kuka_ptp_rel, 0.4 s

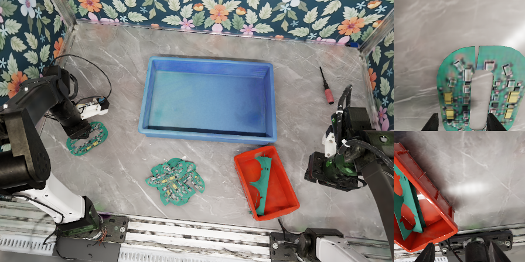R joints 4 67 61 -83 -1 14, 170 -291 153, -1 0 -100, -17 -99 0, 49. L joints 19 102 63 -51 -1 66, 282 406 29, -3 2 -100, -74 -67 1, 46. Camera -10 16 824, 38 2 -92, 10 -99 2

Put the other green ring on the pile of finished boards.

R: GRIP(49.7)
L: PTP_REL {A1 0.14, A2 0.63, A3 0.24, A4 0.19, A5 -0.15, A6 -0.03}
L: GRIP(47.6)
